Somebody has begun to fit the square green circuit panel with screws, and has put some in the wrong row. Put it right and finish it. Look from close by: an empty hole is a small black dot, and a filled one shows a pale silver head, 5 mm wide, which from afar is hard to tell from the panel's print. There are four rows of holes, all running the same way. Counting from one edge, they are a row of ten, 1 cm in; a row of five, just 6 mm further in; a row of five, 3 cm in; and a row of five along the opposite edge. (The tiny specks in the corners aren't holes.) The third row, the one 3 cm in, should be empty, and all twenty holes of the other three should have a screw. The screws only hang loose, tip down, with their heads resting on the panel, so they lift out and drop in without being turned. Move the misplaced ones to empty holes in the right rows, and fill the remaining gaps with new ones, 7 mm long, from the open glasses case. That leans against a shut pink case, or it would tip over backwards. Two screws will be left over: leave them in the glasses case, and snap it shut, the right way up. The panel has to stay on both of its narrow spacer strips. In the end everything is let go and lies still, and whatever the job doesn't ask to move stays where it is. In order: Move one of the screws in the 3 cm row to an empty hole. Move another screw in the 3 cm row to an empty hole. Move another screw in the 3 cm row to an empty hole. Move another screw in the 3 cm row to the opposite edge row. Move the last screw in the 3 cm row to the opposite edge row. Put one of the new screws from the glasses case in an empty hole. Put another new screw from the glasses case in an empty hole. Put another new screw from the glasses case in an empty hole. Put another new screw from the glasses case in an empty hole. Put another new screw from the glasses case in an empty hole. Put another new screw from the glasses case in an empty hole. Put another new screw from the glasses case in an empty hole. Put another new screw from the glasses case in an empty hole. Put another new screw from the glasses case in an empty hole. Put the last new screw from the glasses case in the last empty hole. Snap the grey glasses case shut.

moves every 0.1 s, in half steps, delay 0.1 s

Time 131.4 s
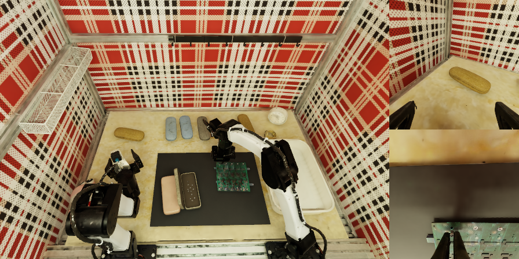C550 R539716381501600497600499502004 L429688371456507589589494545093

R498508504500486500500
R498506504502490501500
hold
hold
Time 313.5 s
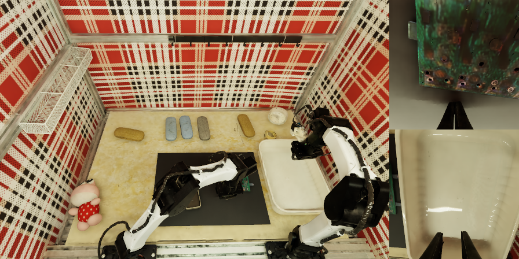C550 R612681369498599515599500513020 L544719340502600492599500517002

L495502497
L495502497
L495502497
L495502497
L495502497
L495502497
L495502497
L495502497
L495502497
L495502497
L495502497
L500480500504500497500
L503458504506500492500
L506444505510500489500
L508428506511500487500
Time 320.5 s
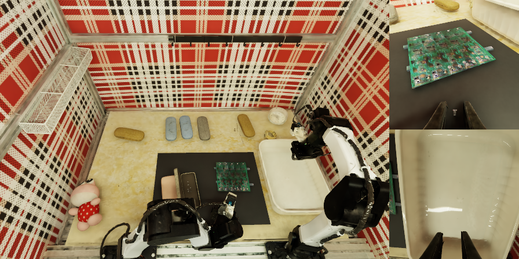C550 R612681369498599515599500513020 L546717335535536586592504461021

hold
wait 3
L500464500496502500500
L501432498489502504500
L504424497476502508500
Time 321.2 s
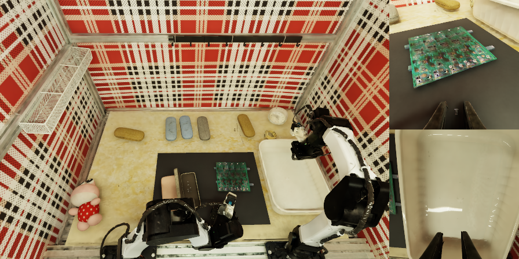C550 R612681369498599515599500513020 L546716335534537586592505461021

L506440496462502515500
L496492494449504527500
L478534490441506538500
L471554482438506541500
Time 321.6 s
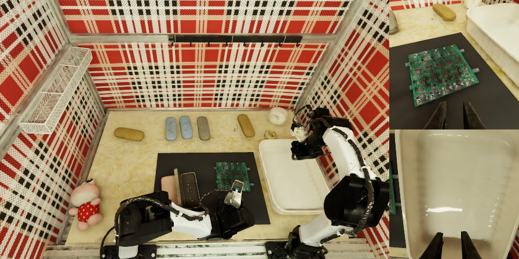C550 R612681369498599515599500513020 L550700337535548581592498462021

L471548477435506538500
L476538475435506533500
L476538475435506533500
L475544473434506535500
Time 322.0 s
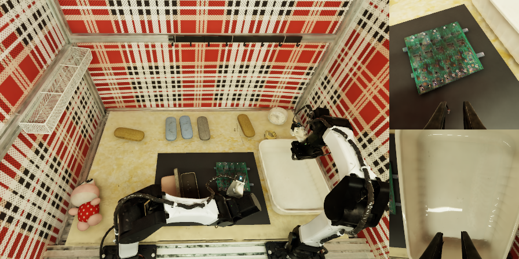C550 R612681369498599515599500513020 L550700337528571565592499461021

L475552470433506538500
L472554466433506538500
L472548466433506537500
L471542464432506536500
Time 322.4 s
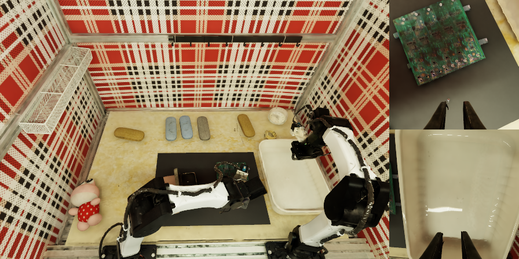C550 R612681369498599515599500513020 L550700338519588543592499461021

L471538464432506536500
L471540464432506536500
L467544462432508536500
L465556463440508531500
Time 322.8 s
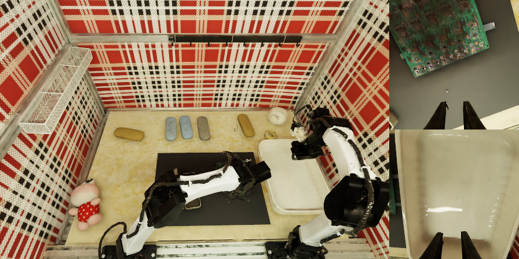C550 R612681369498599515599500513020 L552702339508598516592498462021

L465562463449508527500
L466556464460508523500
L478546472472506516500
L484538479480506510500
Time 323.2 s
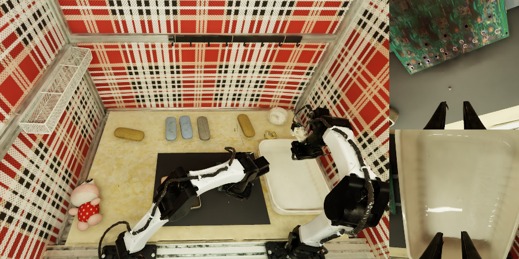C550 R612681369498599515599500513020 L549708338500600500592500461021

L486536482485504508500
L485540486487504509500
L486546489487504509500
L486550489487504509500
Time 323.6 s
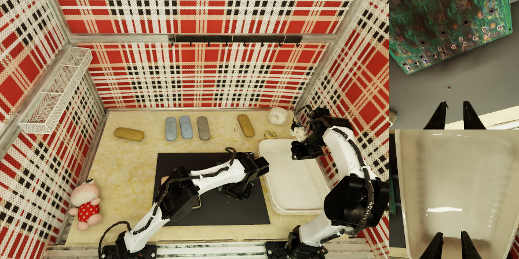C550 R612681369498599515599500513020 L549709337500600498592499460021

L486550489488504507500
L486544487488502507500
L486536487488502507500
L488532488488502506500
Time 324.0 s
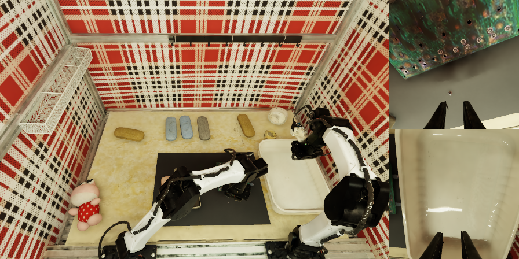C550 R612681369498599515599500513020 L549711337499600498592500460021

L488532488488502507500
L488532488488502507500
L488528488490502506500
L490516489493502505500
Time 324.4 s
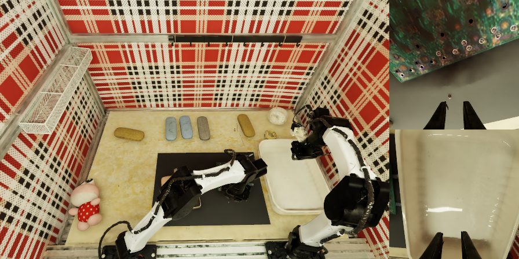C550 R612681369498599515599500513020 L549714337498600495592500460021

L493504492
L497498496
L496498498
hold
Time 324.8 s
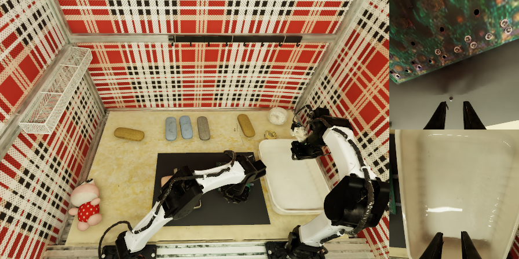C550 R612681369498599515599500513020 L548716336496600493591500459021

hold
hold
hold
hold
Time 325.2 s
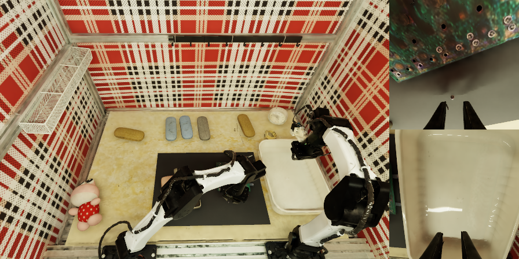C550 R612681369498599515599500513020 L547715336496600493591501459021

hold
L501504503501500498495
L500510504501500498495
L497514505501500498494
L497518507
L499514506
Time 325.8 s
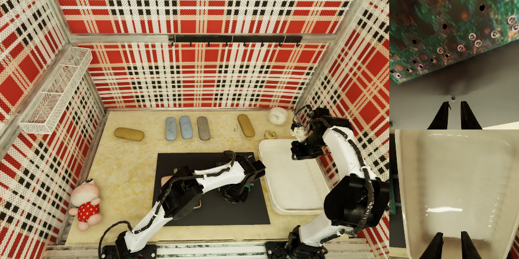C550 R612681369498599515599500513020 L547716336495600492591501459015

L504508506
L505504503
L504504502
L504504502
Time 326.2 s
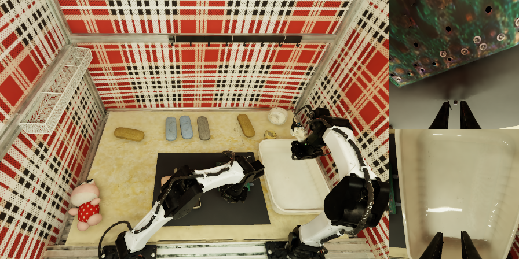C550 R612681369498599515599500513020 L546717336495600492591501459015

L504504502
L502502501
hold
hold
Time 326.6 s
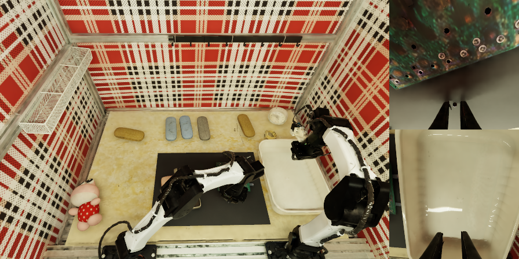C550 R612681369498599515599500513020 L546718336496600493591501459015

hold
L502496501
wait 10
L501502503
L501508503
L501508503
L501508503
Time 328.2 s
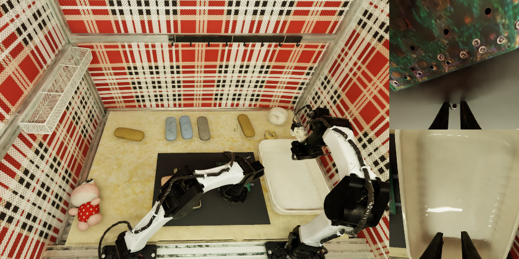C550 R612681369498599515599500513020 L547718336496600493591500459015

L499508502
L499508502
L499508502
L500506500
